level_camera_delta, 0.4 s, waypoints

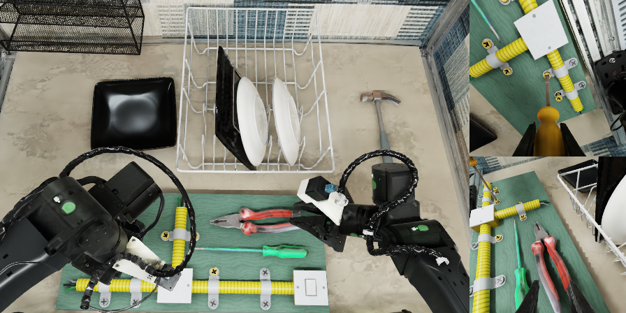R 140 737 219, -80 54 26, 36 9 93, 30. L -174 692 130, 0 100 -1, -45 -1 -89, 24. Camera 881, 2 91 42, 100 -2 0

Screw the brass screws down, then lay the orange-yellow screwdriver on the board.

R500500499501500500499 L500499501501562499476
